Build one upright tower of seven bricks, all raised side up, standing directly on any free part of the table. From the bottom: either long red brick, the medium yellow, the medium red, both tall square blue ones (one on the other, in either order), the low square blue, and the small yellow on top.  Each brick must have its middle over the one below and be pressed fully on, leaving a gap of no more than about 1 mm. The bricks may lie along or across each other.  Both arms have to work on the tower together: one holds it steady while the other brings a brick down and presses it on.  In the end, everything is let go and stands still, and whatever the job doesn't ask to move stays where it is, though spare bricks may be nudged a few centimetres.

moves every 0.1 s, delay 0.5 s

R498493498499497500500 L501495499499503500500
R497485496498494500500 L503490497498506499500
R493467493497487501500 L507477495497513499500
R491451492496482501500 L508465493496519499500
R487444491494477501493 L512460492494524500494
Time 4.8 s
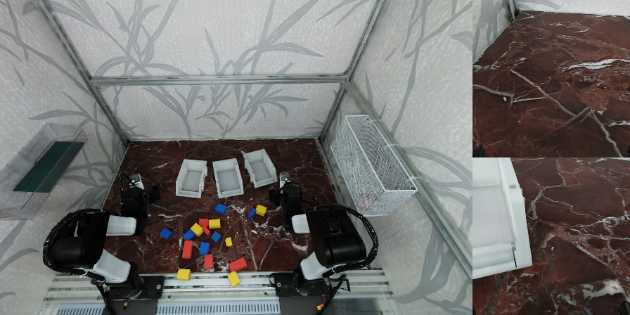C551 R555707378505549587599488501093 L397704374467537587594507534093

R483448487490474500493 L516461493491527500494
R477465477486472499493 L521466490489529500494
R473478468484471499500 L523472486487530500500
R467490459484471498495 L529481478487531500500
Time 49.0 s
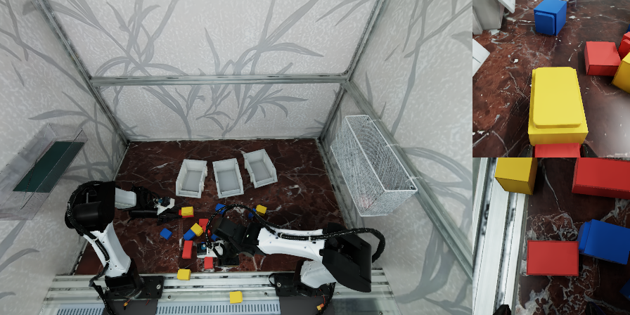C551 R485707297450586492488502599050 L442720348591539513513502401031

R508492479501506501500
R506492483500507501500
R505492485500507502500
R503493489500507503500
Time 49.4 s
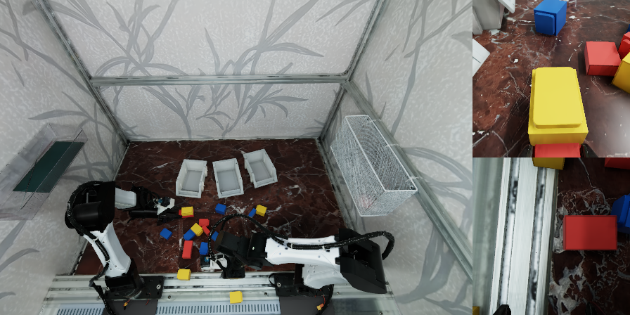C551 R491707289456590494489501599050 L442720348591539513513502401031

R501492491500507503500
R498491493499506504500
R497491493499506504500
R495490493499506505500
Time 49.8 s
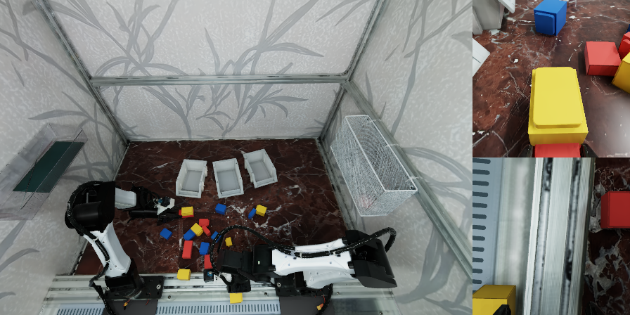C551 R496708280462592495489500599050 L442720348591539513513502401031

R495490492499505506500
R494490492499505506500
R494490492498505506500
R495490492498505505500
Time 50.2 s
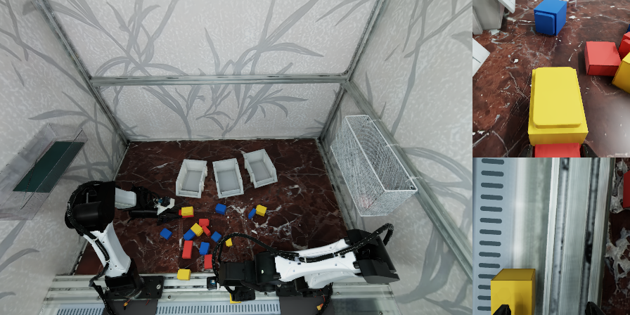C551 R500708276466594497491500600050 L442720348591539513513502401031

R495490491498505505500
R494491491498505506500
R492491492498505507500
R489490496498505507500
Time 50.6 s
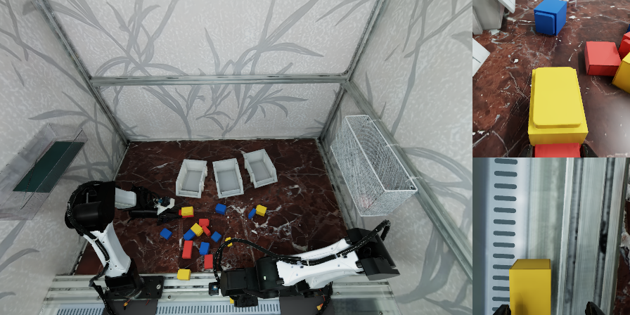C551 R503709272469595498491500600050 L442720348591539513513502401031

R489493498498505507500
R488496499498504507500
R488497499498503508500
R487498499498503508500
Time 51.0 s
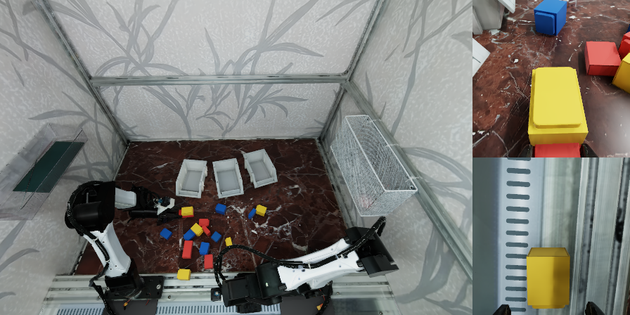C551 R506709269472596498492499600050 L442720348591539513513502401031

R485497499498503508500
R483494498497503509500
R483494498497503509500
R484494498497502509500
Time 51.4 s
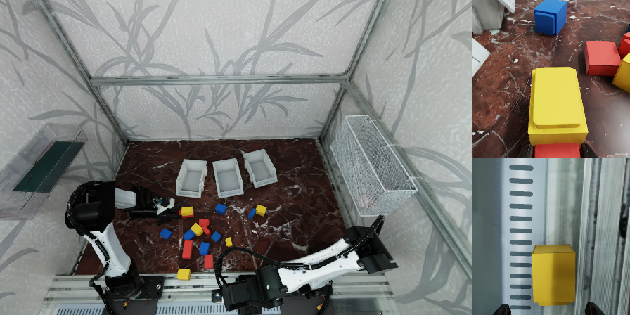C551 R506710268472596499493499600050 L442720348591539513513502401031

R484493498498502508500
R484492498498502508500
R484492498498502508500
R485492499498502508500
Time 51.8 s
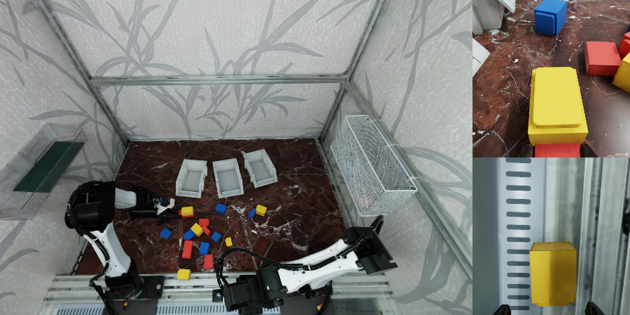C551 R507711268473596499494499600050 L442720348591539513513502401031

R488493499498502507500
R491495500499502505500
R495496500499501503500
R498498501
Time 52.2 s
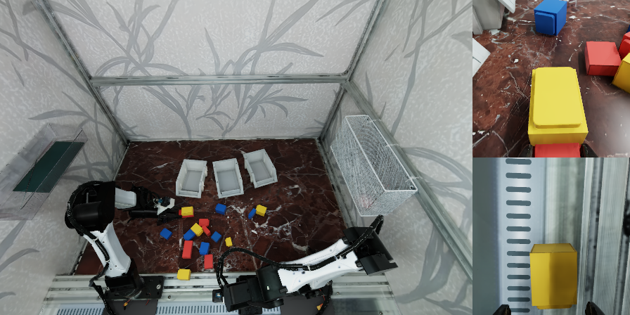C551 R506711268472596499494499600050 L442720348591539513513502401031

hold
hold
hold
hold
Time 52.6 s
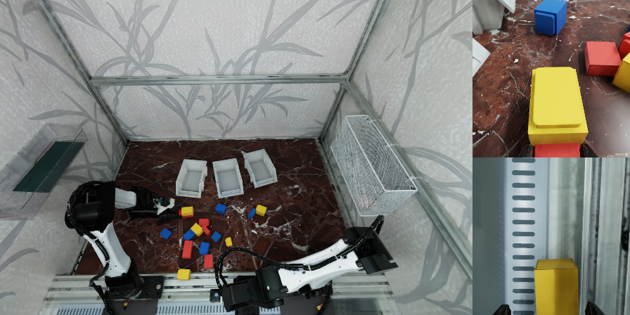C551 R503710267466594498495501600050 L442720348591539513513502401031

hold
R500502501500498500500
R498502502
R497503503500496500500
